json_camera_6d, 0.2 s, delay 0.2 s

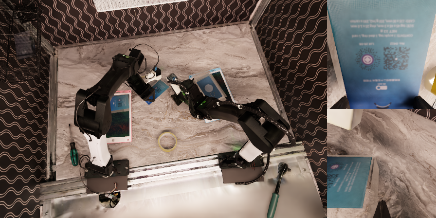R 46 -103 923, -49 -43 76, 74 -67 10, 0. L -71 -63 906, 40 48 78, 57 53 -62, 75. Camera 918, -2 -31 -95
{"right": {"position": [0.046, -0.103, 0.923], "rotation": [-0.464, -0.609, -0.643, 0.738, -0.668, 0.100], "gripper": 0.000}, "left": {"position": [-0.071, -0.063, 0.906], "rotation": [0.712, -0.699, 0.061, 0.575, 0.532, -0.622], "gripper": 0.075}}

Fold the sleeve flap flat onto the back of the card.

{"right": {"position": [0.042, -0.101, 0.922], "rotation": [-0.451, -0.609, -0.653, 0.747, -0.658, 0.098], "gripper": 0.000}, "left": {"position": [-0.070, -0.063, 0.906], "rotation": [0.713, -0.698, 0.059, 0.573, 0.532, -0.623], "gripper": 0.062}}
